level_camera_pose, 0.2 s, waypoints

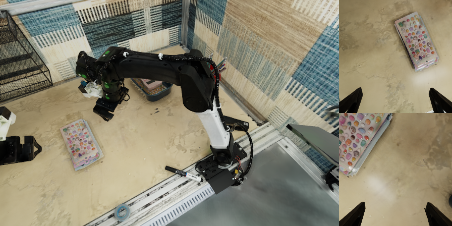R -218 557 418, -23 97 7, 31 0 95, 88. L -434 497 220, -6 91 41, 99 -1 15, 94. Camera 701, 0 81 58, 100 0 0
R445639355477597507531500595088 L392624305494591541599499515094

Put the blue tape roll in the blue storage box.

R442639346477597505523501597088 L392624305494591541599500516094
